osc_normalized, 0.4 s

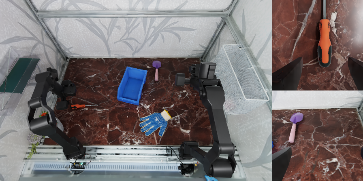R 350 -312 292, 77 -2 -64, -3 -100 0, 86. L 304 389 107, 0 -16 -99, -100 -8 1, 56. Camera -82 -36 908, 49 1 -87, 1 -100 -1

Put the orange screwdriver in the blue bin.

[0.000, 0.000, 0.000, 0.000, 0.000, 0.000, -0.99, -0.029, 0.010, -0.315, -0.002, -0.004, 0.010, -0.31]
